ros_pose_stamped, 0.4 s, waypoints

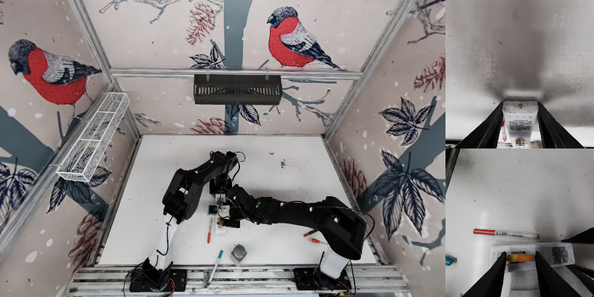R 217 79 55, 13 62 -77, 99 -2 15, 42. L 339 77 15, -14 2 -99, 1 -100 -2, 49. Camera -99 85 884, 64 -2 -76, -1 -100 2
right_pose: {position: {x: 0.2168, y: 0.0788, z: 0.0546}, orientation: {x: -0.653, y: -0.678, z: -0.286, w: 0.180}}
right_gripper: {position: 0.0419}
left_pose: {position: {x: 0.3389, y: 0.0770, z: 0.0147}, orientation: {x: -0.998, y: -0.004, z: 0.068, w: 0.009}}
left_gripper: {position: 0.0488}

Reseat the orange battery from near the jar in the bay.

right_pose: {position: {x: 0.2163, y: 0.0788, z: 0.0438}, orientation: {x: -0.649, y: -0.682, z: -0.285, w: 0.183}}
right_gripper: {position: 0.0350}
left_pose: {position: {x: 0.3472, y: 0.0674, z: 0.0080}, orientation: {x: -0.999, y: 0.002, z: 0.047, w: -0.005}}
left_gripper: {position: 0.0058}
